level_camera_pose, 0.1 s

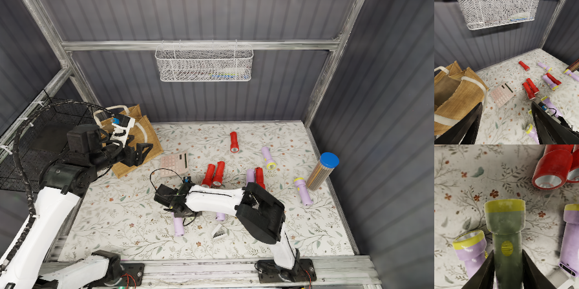R -116 821 340, -1 94 33, 100 -2 8, 35. L -261 531 448, 43 45 78, 88 0 -48, 74. Camera 872, -1 77 64, 100 1 0
R471705335499594533600498508035 L435633362543545578588500452074

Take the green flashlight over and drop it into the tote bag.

R475689341475581553596512526000 L435633362543545578588500452075
